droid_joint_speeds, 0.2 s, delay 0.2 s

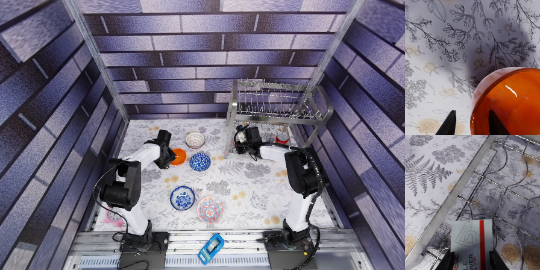R joints 18 111 66 -2 -3 -4, 469 -153 67, 63 25 -73, 37 -93 0, 32. L joints -11 100 64 -38 0 -54, 364 241 60, 29 -4 -96, 66 -72 22, 37. Camera -130 56 884, 64 0 -77, -1 -100 -1

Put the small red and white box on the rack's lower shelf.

[0.00, 0.00, 0.00, 0.01, 0.00, 0.00, 0.36, 0.00, 0.00, 0.00, 0.00, 0.00, 0.00, 1.00]
